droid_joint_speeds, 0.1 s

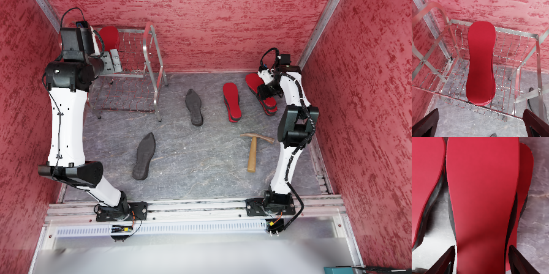R joints -7 126 114 -59 -10 -26, 507 -339 114, 34 13 -93, 35 -94 0, 63. L joints -6 96 126 -66 -12 -9, 426 301 418, 80 14 -58, 17 -99 0, 95. Camera -148 -24 955, 46 -2 -89, -4 -100 1

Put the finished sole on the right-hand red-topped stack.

[-0.06, 0.15, -0.12, 0.18, 0.00, 0.04, 0.71, 0.00, 0.00, 0.00, 0.00, 0.00, 0.00, 0.00]
